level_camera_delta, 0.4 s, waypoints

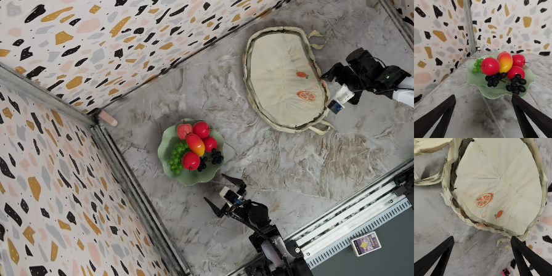R 433 1329 347, -41 91 11, -73 -40 55, 92. L 34 1324 3, -78 22 59, 61 5 79, 92. Camera 1430, 0 99 13, 100 0 0

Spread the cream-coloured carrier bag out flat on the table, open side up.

R493517487500473471500
